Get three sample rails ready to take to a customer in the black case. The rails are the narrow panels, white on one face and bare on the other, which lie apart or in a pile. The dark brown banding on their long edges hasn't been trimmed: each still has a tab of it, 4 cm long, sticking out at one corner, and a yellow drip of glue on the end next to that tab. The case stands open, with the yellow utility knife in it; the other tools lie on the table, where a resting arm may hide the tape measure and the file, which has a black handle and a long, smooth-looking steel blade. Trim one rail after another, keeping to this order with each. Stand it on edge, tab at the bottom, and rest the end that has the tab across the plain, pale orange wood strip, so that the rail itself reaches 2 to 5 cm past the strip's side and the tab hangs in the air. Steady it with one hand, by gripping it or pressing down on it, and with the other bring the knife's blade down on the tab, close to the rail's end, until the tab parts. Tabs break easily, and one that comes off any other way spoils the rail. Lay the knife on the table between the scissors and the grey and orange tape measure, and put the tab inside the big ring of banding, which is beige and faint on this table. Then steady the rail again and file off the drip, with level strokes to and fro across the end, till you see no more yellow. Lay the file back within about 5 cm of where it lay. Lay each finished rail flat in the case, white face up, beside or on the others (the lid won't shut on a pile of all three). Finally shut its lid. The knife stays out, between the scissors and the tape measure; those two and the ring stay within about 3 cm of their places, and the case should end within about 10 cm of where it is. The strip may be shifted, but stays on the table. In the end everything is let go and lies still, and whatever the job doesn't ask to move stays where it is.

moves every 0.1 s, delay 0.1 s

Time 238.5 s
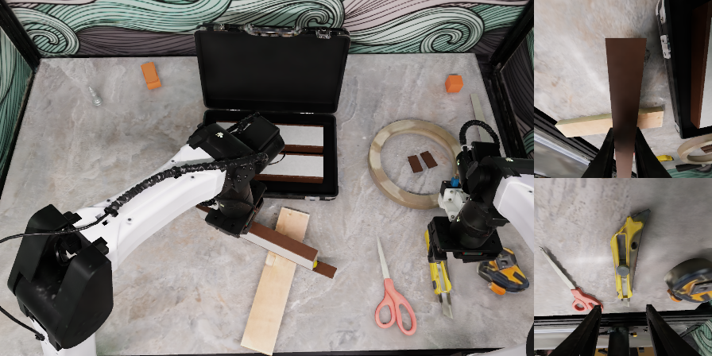C563 R581696307501598482600499496055 L489688323508600497547499588022

R503522504 L500515500
R503521506 L503514502
R504517509504501500500 L505512504
R504516509504501500500 L504512504
R503514508504501500500 L504511503
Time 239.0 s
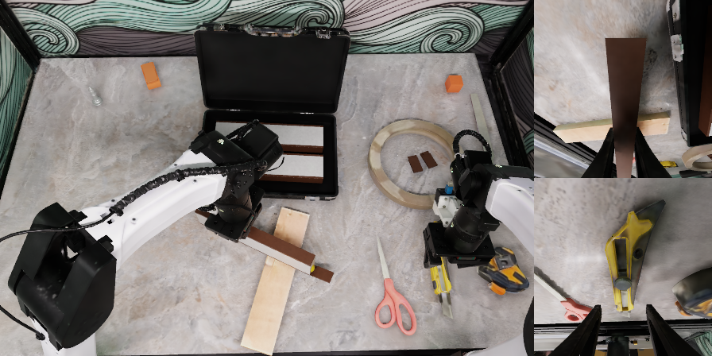C563 R582704306500598480600499496055 L488692322507600496547500588022

R502512507504501500500 L503510502
R501511507503501500500 L503509503
R501511506 L503509502
R501511506 L503510502
R501510504 L503509502
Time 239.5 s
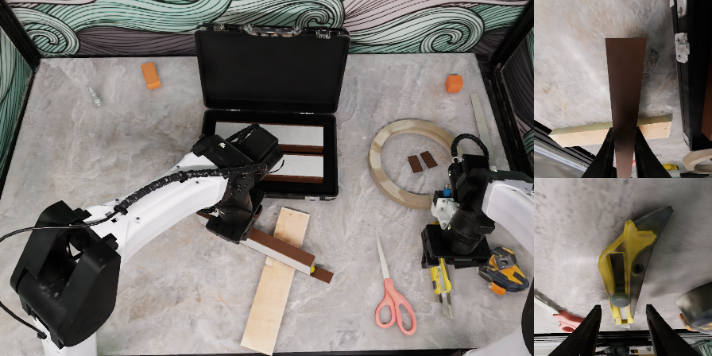C563 R582707307500598480600499496055 L488694322507600497547499588022

R501507505 L503507502
R501504505 L503507502
R501502504 L503506502
R501502504 L503506502
R501502503 L503506502
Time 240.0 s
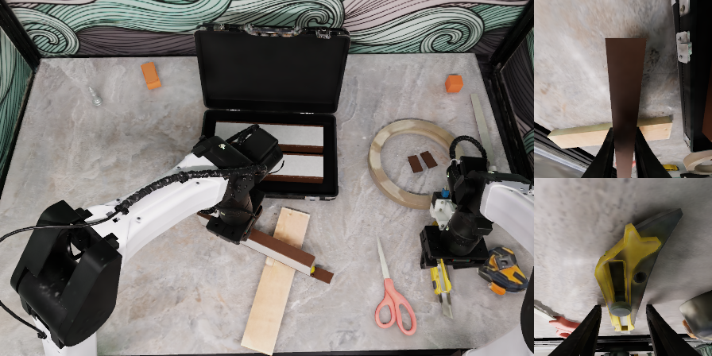C563 R582709307500598481600499496055 L488695322508600497547499588022

R501502503 L502506501
R501501502 L501505501
L499505500
L498505500
L498505499
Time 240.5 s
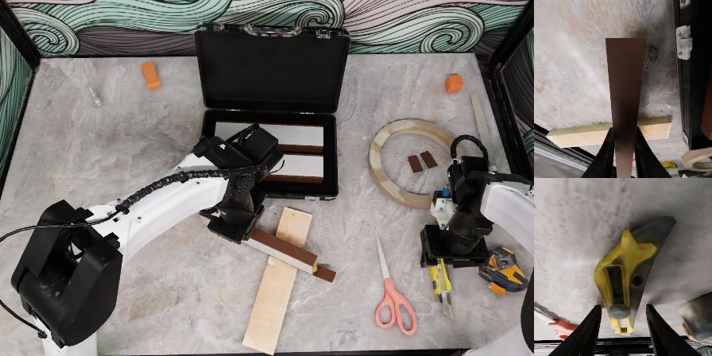C563 R582709308500598482600499495055 L489695322510599497547498588022

L498505499
L498505499
R500500500500500499460 L498505499
R500500500500500499460 L498505499
R500500500500500500464 L498505499
R500500500500500500464 L497504499
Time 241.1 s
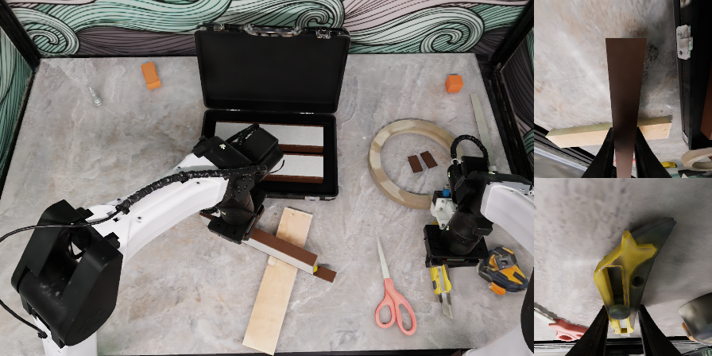C563 R582709308500598482600499495036 L489695322510599497547498588022

R500500500500500500464 L497504499
R499477500 L497505499
R499455500 L498504499
R497440501504501501490 L498504499
R496434503508502502490 L498505499
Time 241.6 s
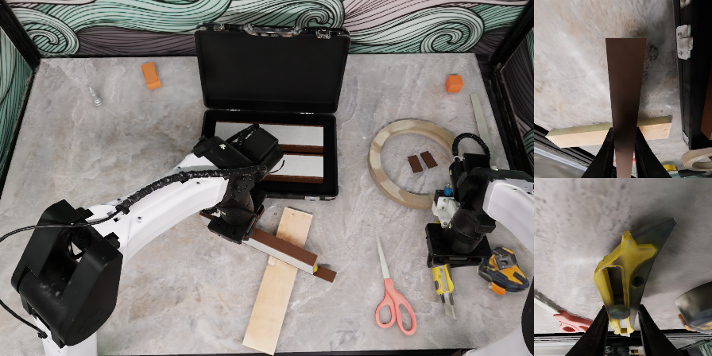C563 R582704308500598482600499495036 L489695322510599497547498588022

R491447499510504505490 L497504499
R487460496511505508490 L497504499
R483473499514506511490 L497504499
R481479503519507513490 L498505499
R479485505521508514490 L497505499
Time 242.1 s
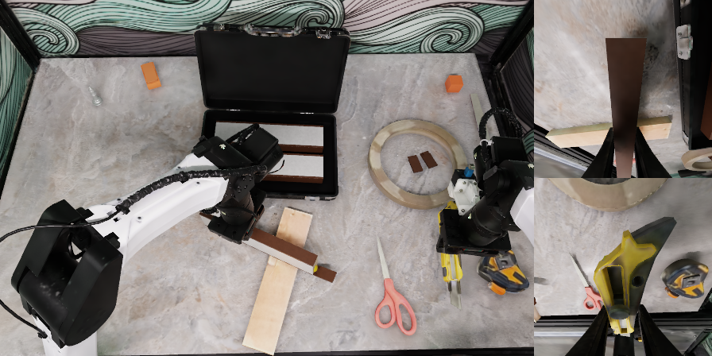C563 R579687309494600500599506490036 L489695322510599497547498588022

R479486510524508514490 L497504499
R478484516526508514490 L497504499
R478483519527508515490 L498504499
R477481521527507517490 L498504499
R476480522527505518490 L497504499
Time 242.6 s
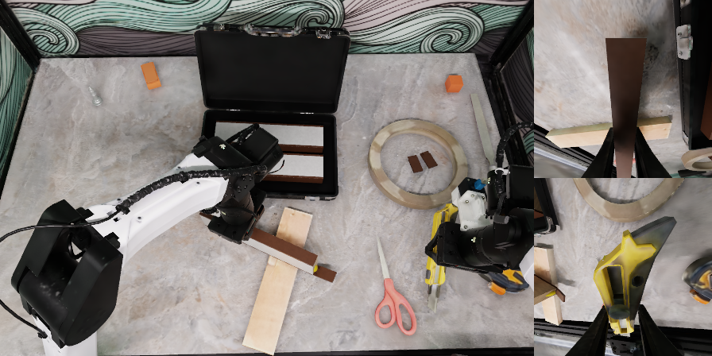C563 R573685308482596523596522484036 L489695322510599497547498588022

R475478523527503519490 L497504499
R474477523527502520490 L497504499
R472475523526501522490 L498504499
R471473524526499523490 L498504499
R470472524525497524490 L498504499
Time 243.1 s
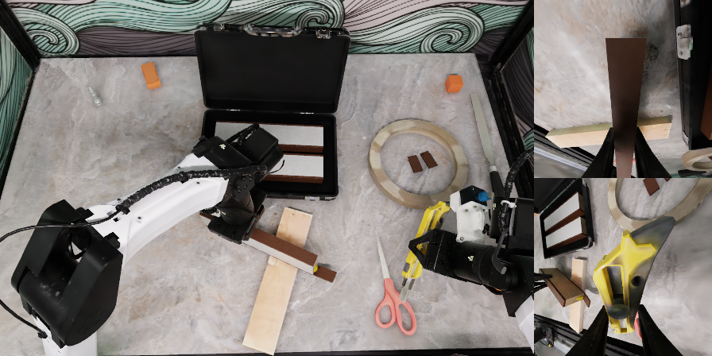C563 R564683310464580547587548486036 L489695322510599497547498588022

R469471524523496524490 L497504499
R468470523520493525490 L497504499
R466469522519491526490 L497504499
R465469521516488527490 L497504499
R463470518514486527490 L497504499
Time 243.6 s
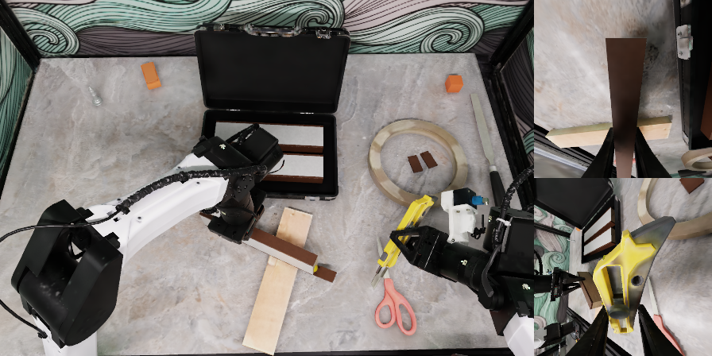C563 R556682314445563555572569494036 L489695322510599497547498588022

R463470517512484526490 L497504499
R463470515511483525490 L498504499
R473470512511486519490 L498504499
R475471510510486517490 L498504499
R477473508509486516490 L497504499
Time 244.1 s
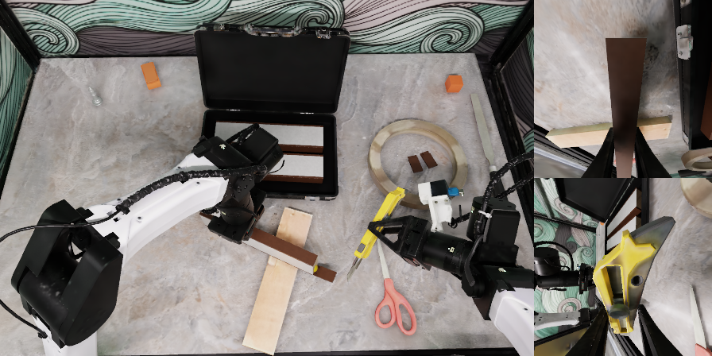C563 R546681318424545547551586500036 L489695322510599497547498588022

R476476507508485515490 L497504499
R482476506509488512490 L497504499
R484474507510489511490 L498504499
R485474507510490510490 L497504499
R484476507509489510490 L497504499
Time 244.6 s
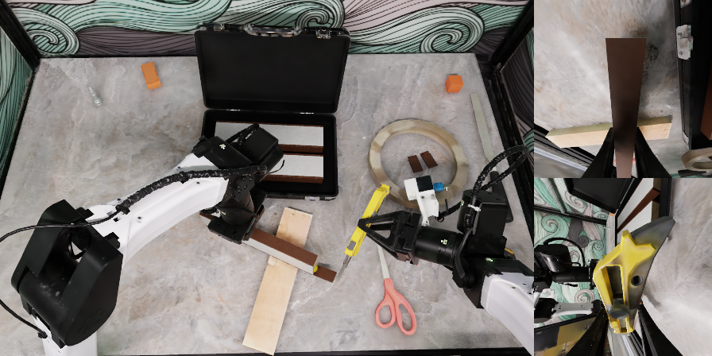C563 R540681319415535539539592501036 L489695322510599497547498588022

R484476507509489510490 L497504499
R485475507509489511490 L498504499
R487474508510490509490 L498504499
R490473507512492507490 L498504499
R492474507513493505490 L497504499
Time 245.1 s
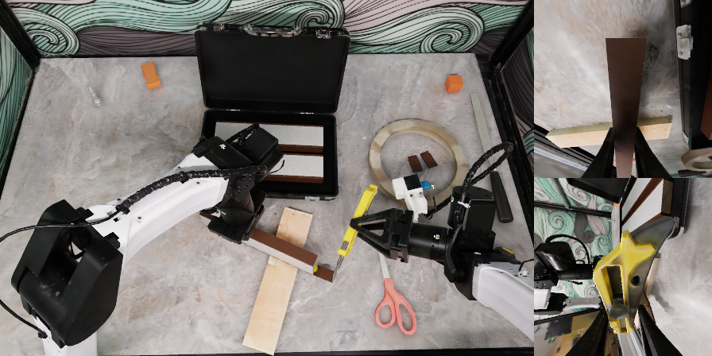C563 R537681319409528532530595499036 L489695322510599497547498589022

R494476506512494504490 L497504499
R494478505511494504490 L497504499
R495479505510495503490 L497504499
R495479505511495503490 L497504499
R496482505509496502490 L497504499
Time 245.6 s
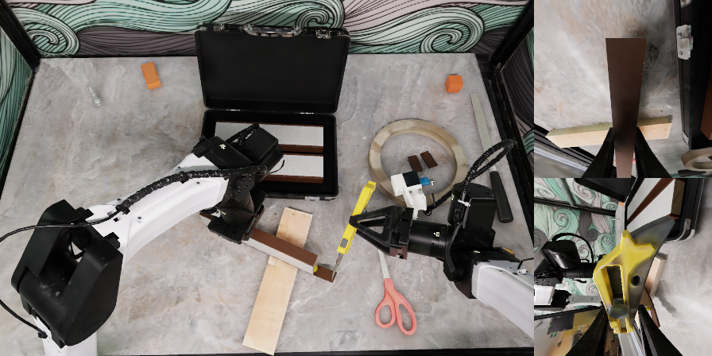C563 R536678320408525531528596504036 L489695322510599497547498589022

R497487503507497502490 L497504499
R498493501504498501490 L498504499
R499497500 L498504499
R500500500 L497504499
L497504499
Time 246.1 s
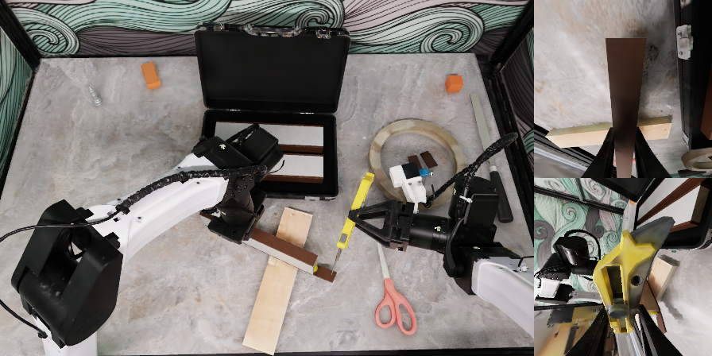C563 R535674321407521529525596511036 L489695322510599497547498589022

L497504499
R498510504 L498504499
R496518506 L497504499
R496521506 L497504499
R497522505 L497504499
R498520504 L497504499
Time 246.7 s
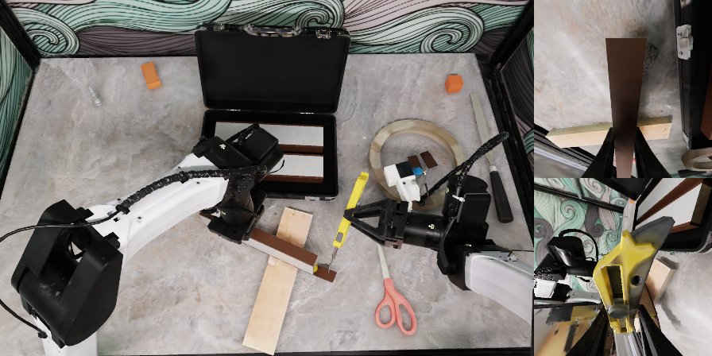C563 R533678323406520528525596513036 L489695322510599497547498589022

R498521503 L497504499
R499519502498502498490 L498504499
R500517501498503498490 L498504499
R500517501498503498490 L497504499
R500518500498503498490 L497504499
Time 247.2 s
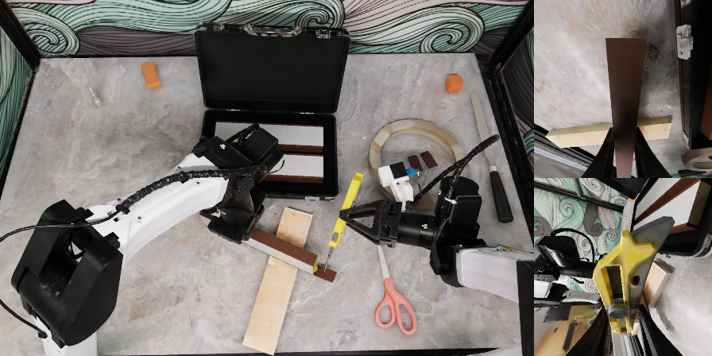C563 R532681324406520527524596514036 L489695322510599497547498589022

R500520499497503498490 L497504499
R500519499496503498490 L498504499
R501516499496503498490 L497504499
R501513498496504498490 L497504499
R502511498497504498490 L497504499
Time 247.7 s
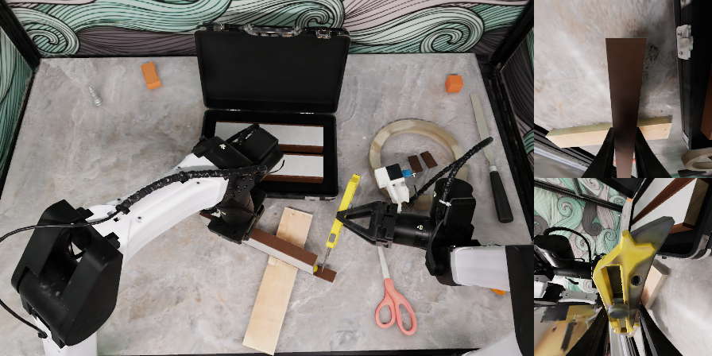C563 R531684324406520527524596515036 L489695322510599497547498589022

R502511498496503498490 L498504499
R502511498496503498490 L498504499
R502511498496503498490 L497504499
R502511497496503499490 L497504499
R502508498496502499490 L497504499
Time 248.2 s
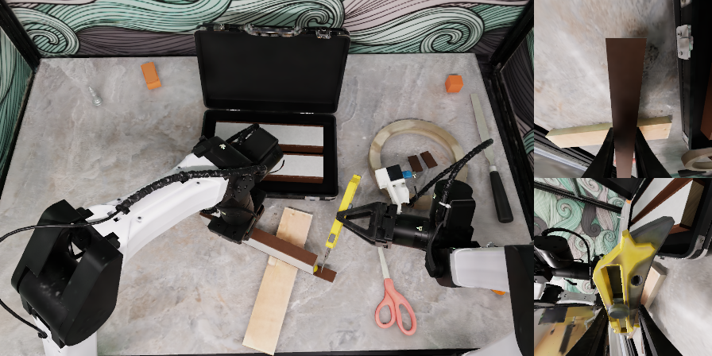C563 R532685324406521528526596514036 L489695322510599497547498589022

R501504500 L498504499
L497504499
L497504499
L497504499
L498504499
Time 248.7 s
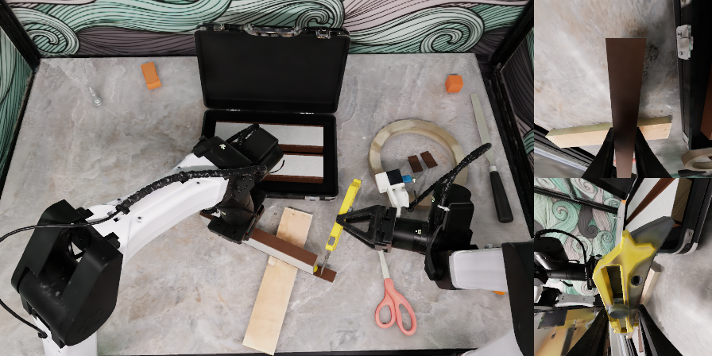C563 R532687324407523529527596511036 L489695322510599497547498589022

R499502500 L498504499
R499505500 L497504499
R498508500 L497504499
R498510500 L497504499
R498508499 L497504499
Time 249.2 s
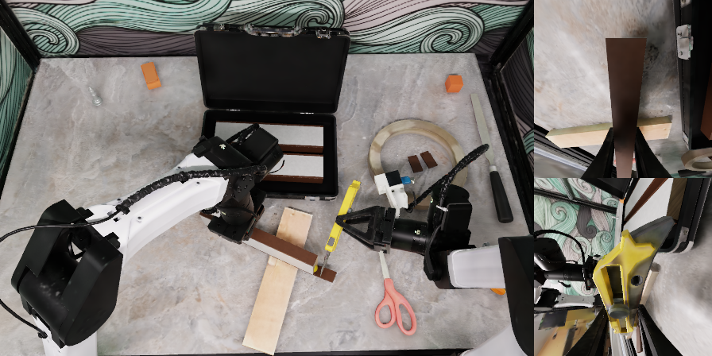C563 R532690324407523529527596509036 L489695322510599497546498589022

R499507499 L497504499
R499506498 L497504499
R500506498 L498504499
R500506497 L498504499
R500506497 L497504499
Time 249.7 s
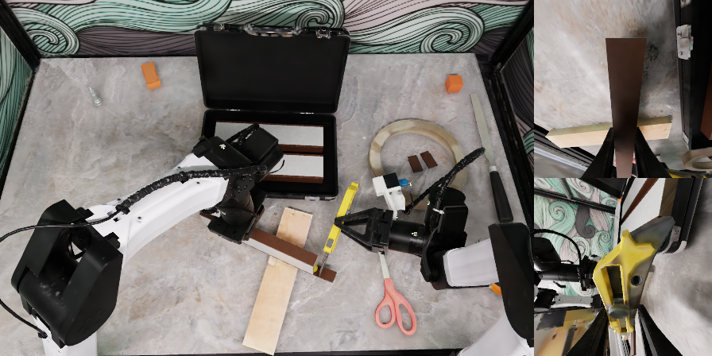C563 R532692324407523529527596509036 L489695322510599497546498589022

R500506497 L497504499
R500507497 L497504499
R500505497 L497504499
R500503497 L497504499
R500501498 L497504499
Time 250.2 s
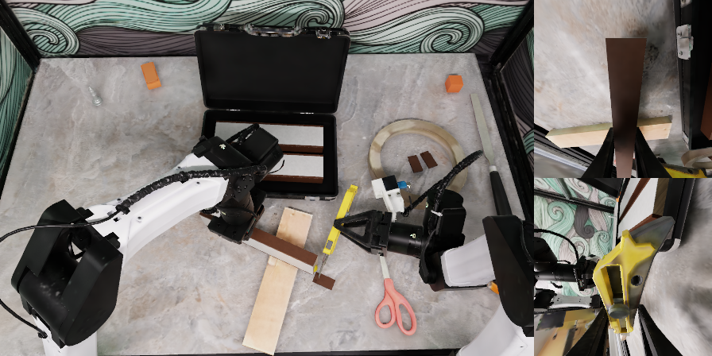C563 R532694324407523529526596509036 L489695322510599497546498589022

R500501498 L498504499
R500502497 L497504499
R500502498 L497504499
L497504499
L497504499
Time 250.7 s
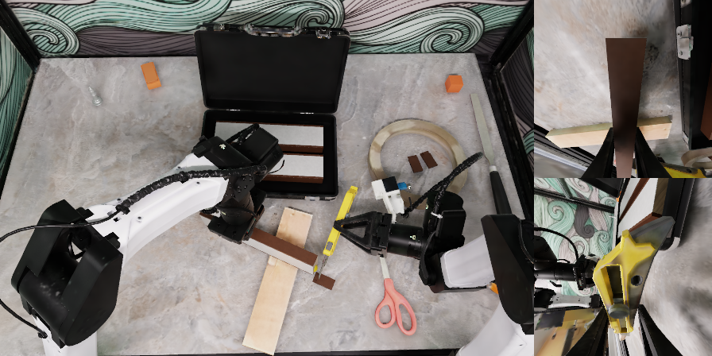C563 R532694324407523529526596510036 L489695322510599497546498589022

L497504499
L497504499
L498504499
L498504499
R505482499 L497504499
R509464499500500500490 L497504499
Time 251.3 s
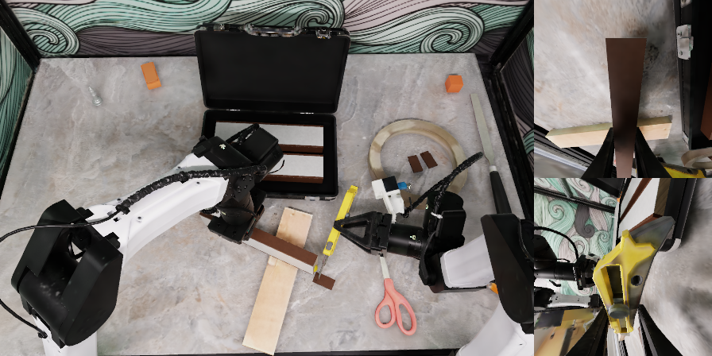C563 R532694324407523529527596511036 L489695322510599497546498589022

R514455498502502497490 L497504499
R518455498503504495490 L497504499
R521474494500508491490 L497504499
R523490490498511488490 L497504499
R525500490498515485490 L498504499
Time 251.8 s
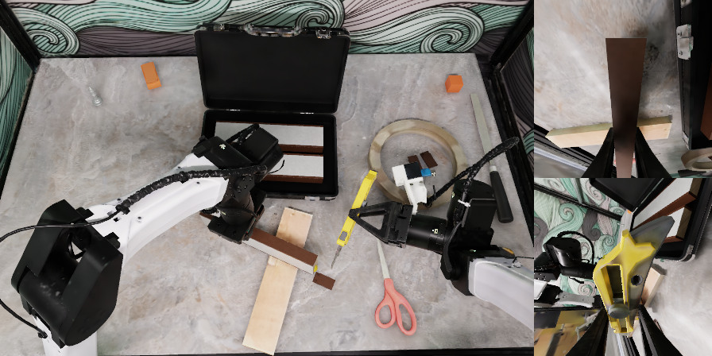C563 R538677323411526537534592518036 L489695322510599497546498589022

R528504491500517482490 L497504499
R530508490499517480490 L497504499
R531510490499517479490 L497504499
R532512489497517477490 L497504499
R533513488496516476490 L497504499
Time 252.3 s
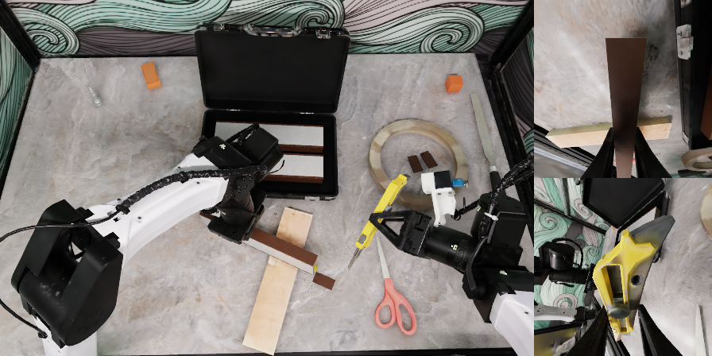C563 R547676320426540554555582516036 L489695322510599497546498589022

R534514488494514475490 L497504499
R535513489493513475490 L498504499
R534510490491510475490 L498504499
R534506491489509475490 L497504499
R533506490486506476490 L497504499
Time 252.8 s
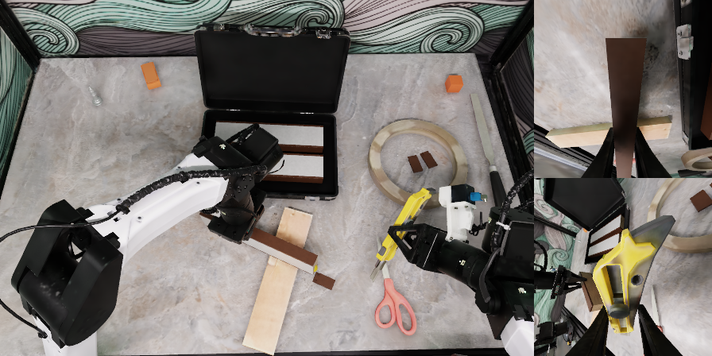C563 R558681315450564559579561501036 L489695322510599497546498589022

R533508489483505477490 L497504499
R531510487481503478490 L497504499
R530510485480502479490 L497504499
R529509484479500480490 L497504499
R527507485479499481490 L497504499
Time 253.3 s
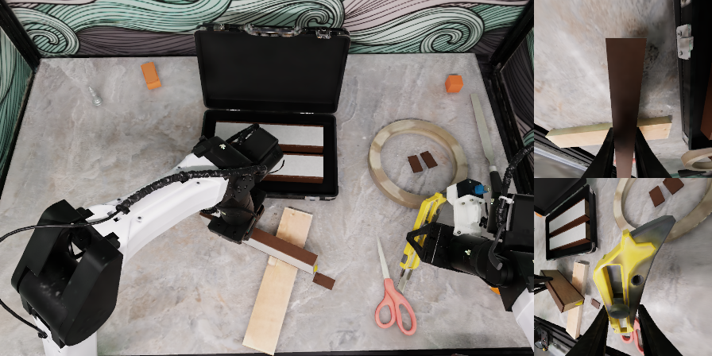C563 R566685313468583545591541489036 L489695322510599497546498589022

R526507485478497483490 L497504499
R524506484477495484490 L497504499
R523506483476494485490 L498504499
R522505482475494486490 L497504499
R522504481475494486490 L497504499
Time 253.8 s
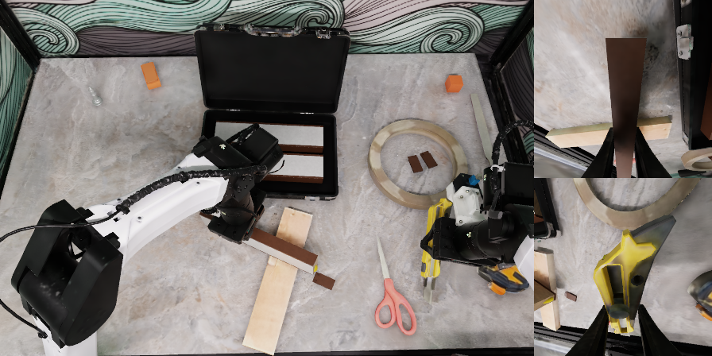C563 R574689311482597519597520487036 L489695322510599497546498589022

R522503480474493486490 L497504499
R520505479475493487490 L497504499
R518507479476493488490 L497504499
R514515480481495490490 L497504499
R511519482486496492490 L498504499
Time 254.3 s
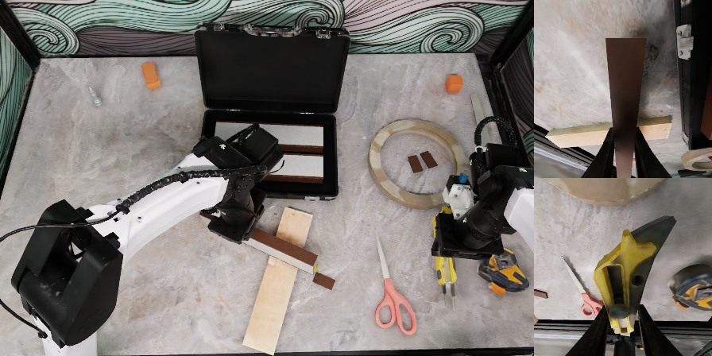C563 R581695309494600492600505492036 L489695322510599497546498589022

R507513486491498494490 L498504499
R505514487493499496490 L497504499
R504514489494499496490 L497504499
R503516488495500497490 L497504499
R503514488495500497490 L497504499
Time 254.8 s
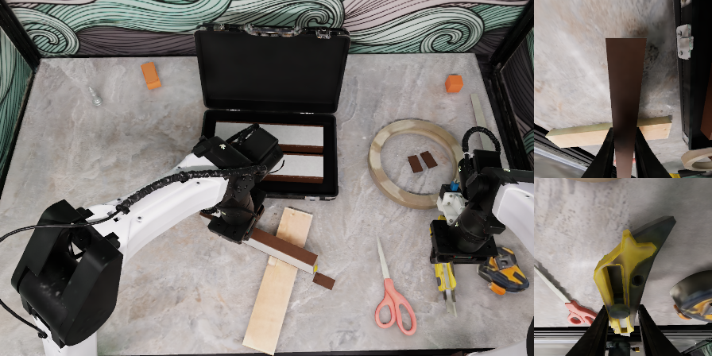C563 R582703308498599486600501494036 L489695322510599497546498589022

R503510489495500497490 L497504499
R503508491495500497490 L497504499
R503507490495500498490 L497504499
R502507488495500498490 L497504499
R502507487495500498490 L498504499
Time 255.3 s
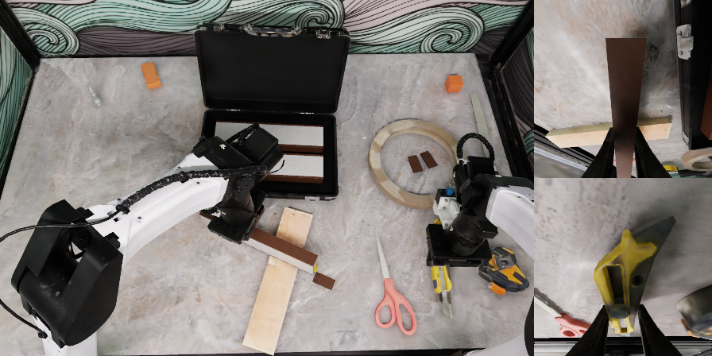C563 R582708308498599486600501494036 L489695322510599497546498589022

R502506487494500498490 L498504499
R502503488494500498490 L497504499
R502502488494501498490 L497504499
R502502487494501498490 L497504499
R502502487494500498490 L497504499
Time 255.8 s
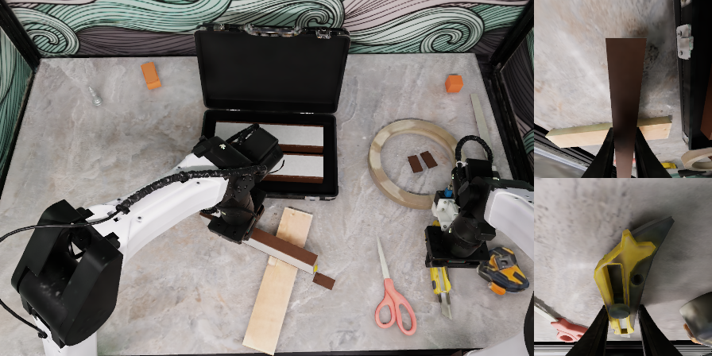C563 R582709308499599487600501495036 L489695322510599497546498589022

R502501488494500498490 L497504499
R502501488495501498490 L497504499
R501500489495501499490 L497504499
R501500489496501499490 L497504499
R501500490496501499517 L497504499
R501500490496501499517 L497504499
R500478490496500499516 L497504499
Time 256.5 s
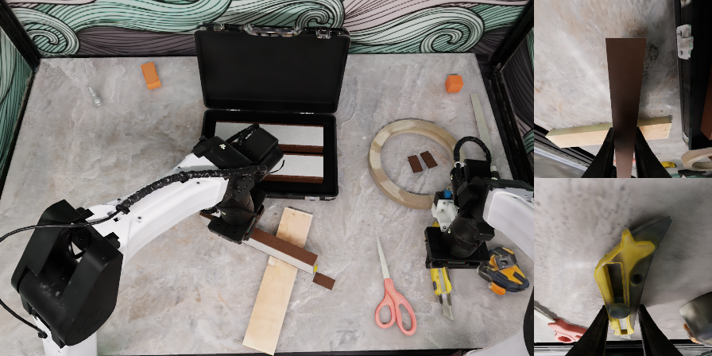C563 R583710306500599484600499495051 L489695322510599497546498589022

R498455494499499500500 L497504499
R492446498503495502492 L497504499
R486444507510492504492 L497504499
R476460503513486507495 L498504499
R470475500513482509500 L498504499
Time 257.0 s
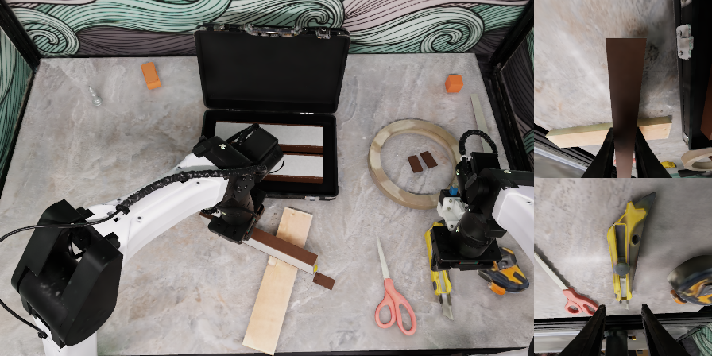C563 R581697303502599483600498499044 L489695322510599497546498589022

R464484500516479511500 L497504499
R462488501517478513500 L497504499
R461489505519478514500 L497504499
R460488510521477514500 L497504499
R459487511521477514500 L497504499
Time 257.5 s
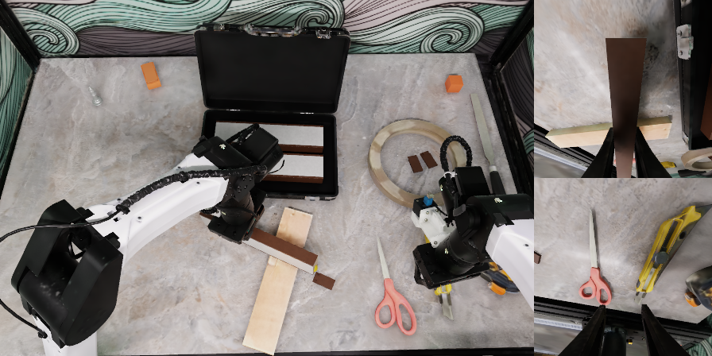C563 R569693298495600497596506528044 L489695322510599497546498589022

R459487512522477515500 L497504499
R458486512522477515500 L497504499
R457485511522477516500 L497504499
R455486512522476516500 L497504499
R454487512522477516500 L497504499
